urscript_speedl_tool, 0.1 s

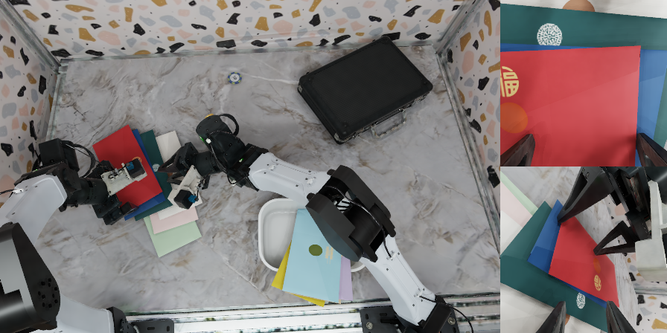R -196 769 294, -90 42 -9, -42 -83 37, 34. L -302 806 259, 34 90 26, 50 6 -86, 85. Camera 828, 0 93 38, 100 0 0

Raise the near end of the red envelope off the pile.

speedl(in_tool([0.000, 0.000, 0.000, 0.00, 0.00, 0.00]), a=5) # right
rq_move(154) # right
speedl(in_tool([-0.011, 0.028, 0.014, -0.09, 0.01, -0.06]), a=5) # left
rq_move(3) # left
